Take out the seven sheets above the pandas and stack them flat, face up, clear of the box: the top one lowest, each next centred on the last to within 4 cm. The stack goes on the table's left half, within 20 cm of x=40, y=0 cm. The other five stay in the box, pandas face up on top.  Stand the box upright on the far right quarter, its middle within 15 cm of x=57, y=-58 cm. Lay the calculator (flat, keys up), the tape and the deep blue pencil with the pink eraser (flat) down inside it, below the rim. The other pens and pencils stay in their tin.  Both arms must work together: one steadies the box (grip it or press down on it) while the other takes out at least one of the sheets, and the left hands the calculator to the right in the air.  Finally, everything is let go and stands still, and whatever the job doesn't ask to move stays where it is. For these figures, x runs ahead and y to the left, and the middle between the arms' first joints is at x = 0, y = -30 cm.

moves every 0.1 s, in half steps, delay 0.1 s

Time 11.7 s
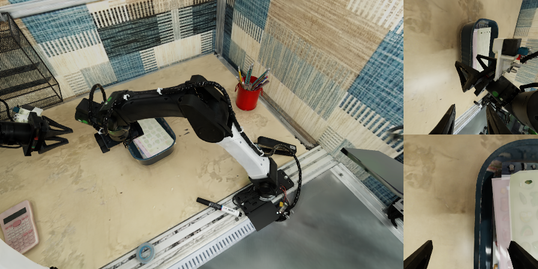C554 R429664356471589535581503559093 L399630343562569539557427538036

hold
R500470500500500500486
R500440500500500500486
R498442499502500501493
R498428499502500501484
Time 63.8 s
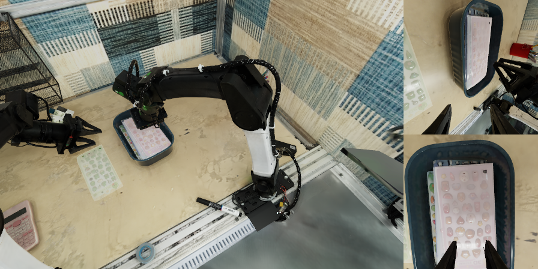C554 R455655369469590529583511555035 L417640351563570535559428537046

R537488542501490519500 L554514564504494500495
R532498535502488517500 L551514563506494501500
R512504520503488515500 L541514555505494503495
R493504510505488516500 L530510547507494504495
R482500504508490515500 L521508542507494504500
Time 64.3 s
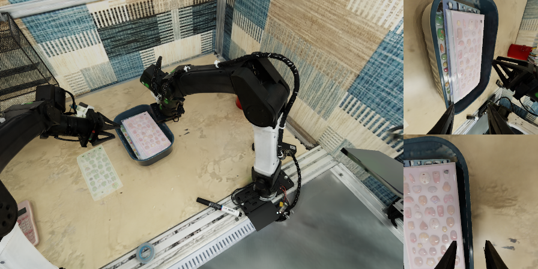C554 R465661376466590527583515554035 L427644358563569535558428538037

R479496501509492514500 L517506536507494504500
R480494503508494511500 L515506532505496503500
R482492504506494510500 L513504527505496503500
R483496502506494510500 L511506526
R487502500505494507500 L512504524505498503500
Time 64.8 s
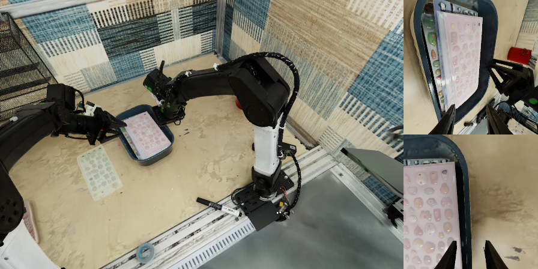C554 R463664376462588528581517556035 L430646361563569536557428539037

R489506499504494505500 L514504525505498503500
R488502501504494505500 L512504524505498503500
R488498501504494505500 L507500522505498503500
R489498499503494504500 L503496520505498503500
R490494497503496504500 L502494517505498503500
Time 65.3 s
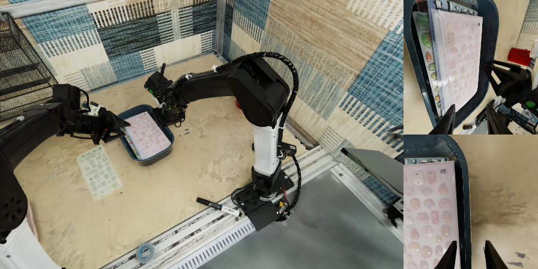C554 R463666376461588528581518556035 L432647363563569536557428539037

R490494497503496504500 L502494517508500502500
R492494498 L502494517508500502500
R492494498 L502494514506500501500
R493494496 L501494512
R493494496 L501494507
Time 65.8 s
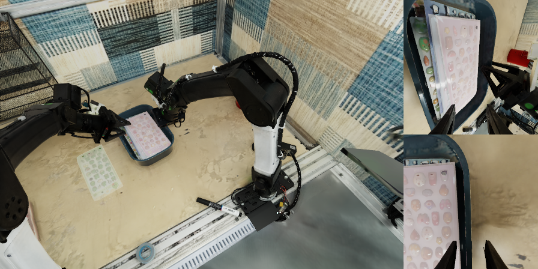C554 R462666376460587529581518557035 L432647364562569537557428538037

R495494497 L501496503
R496494498
R500496500
R500496500
R500496500
R500496500
R500496500
R500496500
R500496500
R500496500
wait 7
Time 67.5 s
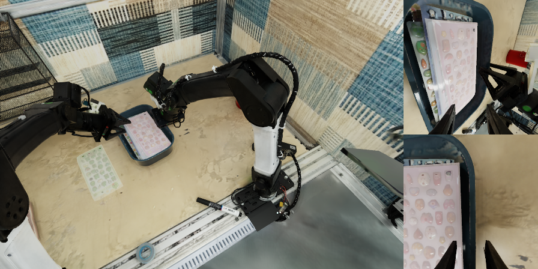C554 R462665376459587529580518558035 L432646365562569538558427537037

hold
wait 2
L506518501499500502508
L512532504498498504508
L513536505498498504505
R500506500 L512540506497498505510
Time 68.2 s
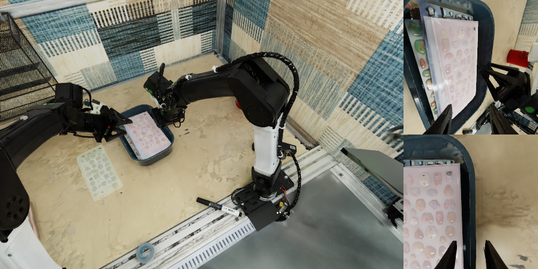C554 R462665376459587529580518558035 L434648365562569537558428538044

R501510498 L508538511498498504510
R501512498 L506538510498498504505
R501512498 L505538507
R497510501 L503534506498498504500
R497514501500498500500 L502526505
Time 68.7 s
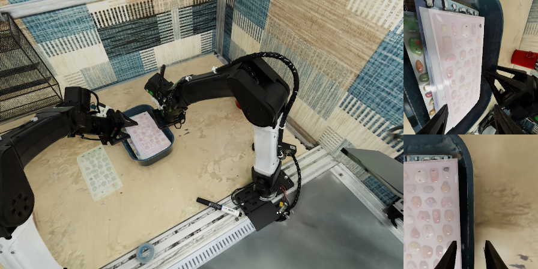C554 R463667375460587528580518558035 L436653365561570537559429538054

R497518501 L499520506
R497522501 L498518504
R500520500 L498518504
R497516501 L499518502
R496514503 L499518502
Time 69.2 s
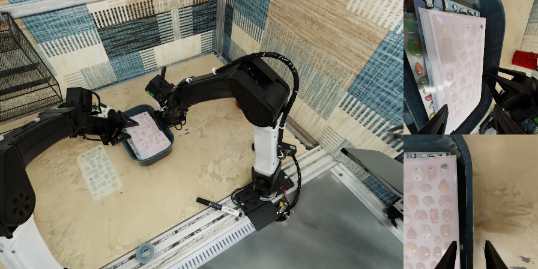C554 R463668375459587528579518558035 L436653366560571538560429538054

R496512503 L500516500
R499514502 L500510500
R499514502
R499514502
R500514500
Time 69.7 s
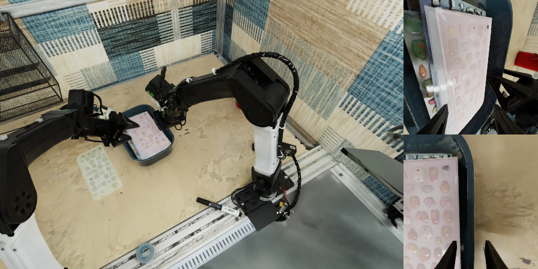C554 R462668375459586529579518559035 L436655366559571537560430539054

R503512499
R503508499
R503506499
R503506499
R503504499
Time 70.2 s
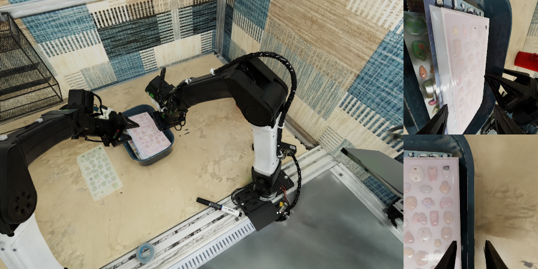C554 R462669375459587528579518559035 L436655366559571537560430539054

hold
hold
hold
R503506499
R503510499
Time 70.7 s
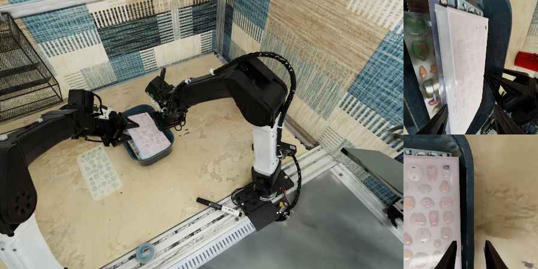C554 R462669375459587528579518559035 L436655366559571537560430539054

R503510499
R503508499
R503506499
R503506499
R503506499
